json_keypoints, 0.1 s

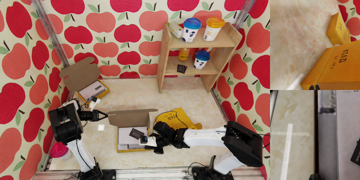R 136 33 54, -3 68 -74, 100 3 -1, 3. L 319 275 109, 20 -89 -41, -41 -46 79, 0. Camera -132 100 888, 64 -1 -77, -3 -100 -1
{"right": {"points": [139.2, -48.6, 142.0, 124.8, 32.4, 53.8, 147.5, 33.1, 53.7]}, "left": {"points": [295.6, 382.2, 158.1, 315.4, 270.9, 116.6, 323.6, 280.0, 100.8]}}

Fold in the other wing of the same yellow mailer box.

{"right": {"points": [139.3, -48.6, 142.0, 126.3, 32.4, 53.8, 146.3, 33.0, 53.7]}, "left": {"points": [295.0, 373.2, 155.5, 315.0, 262.0, 113.7, 323.2, 271.2, 98.0]}}
